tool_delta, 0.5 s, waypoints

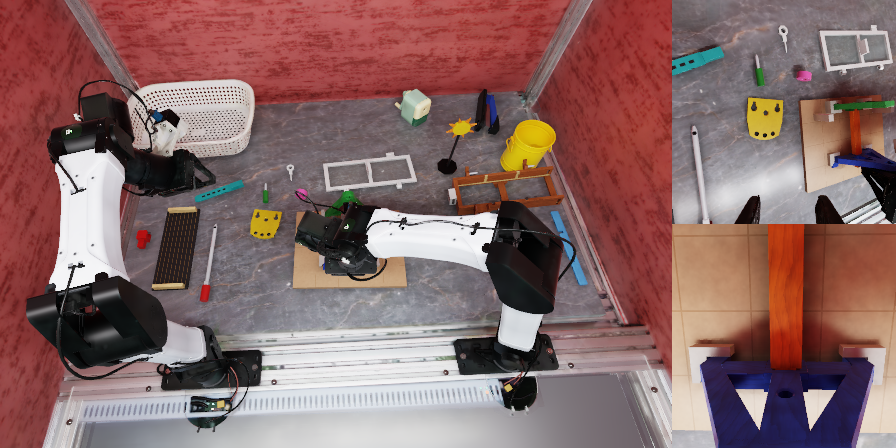R 11 767 330, -1 97 25, 100 1 0, 8. L -271 588 428, 43 81 39, 90 -43 -9, 31. Camera 831, -2 87 49, 100 2 0

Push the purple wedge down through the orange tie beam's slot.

R501501501499499500525 L495489506504494494508
